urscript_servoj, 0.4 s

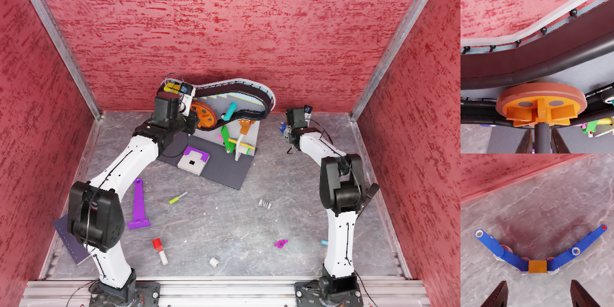R joints 8 128 97 -20 21 24, 572 -285 82, 63 -29 -72, -40 -92 1, 57. L joints -18 104 89 -15 3 2, 514 124 261, 80 -34 -49, -39 -92 0, 19. Camera -132 21 962, 57 -3 -82, -1 -100 3
servoj([0.1483, 2.2328, 1.6859, -0.3437, 0.3706, 0.4225]) # right
rq_move(95) # right
servoj([-0.3169, 1.8087, 1.5592, -0.2702, 0.0600, 0.0335]) # left
rq_move(203) # left

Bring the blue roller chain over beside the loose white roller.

servoj([0.1310, 2.2994, 1.7235, -0.2943, 0.3590, 0.4066]) # right
rq_move(96) # right
rq_move(201) # left
